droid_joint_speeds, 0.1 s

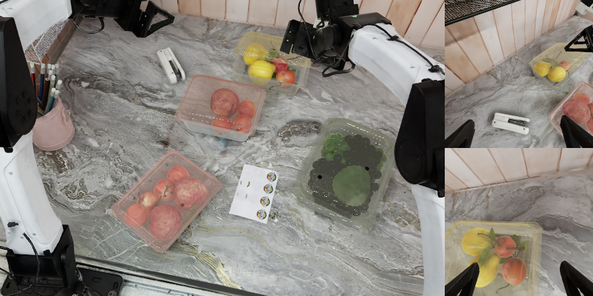R joints 24 138 120 -30 2 26, 576 -57 105, 61 23 -75, 3 -96 -27, 93. L joints 8 111 90 -22 41 30, 521 264 210, 63 -58 -51, -67 -74 1, 91. Camera -111 6 720, 53 10 -84, 19 -98 1

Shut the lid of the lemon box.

[0.02, 0.00, -0.14, 0.02, -0.01, -0.18, 0.00, 0.00, 0.00, 0.00, 0.00, 0.00, 0.00, 0.01]
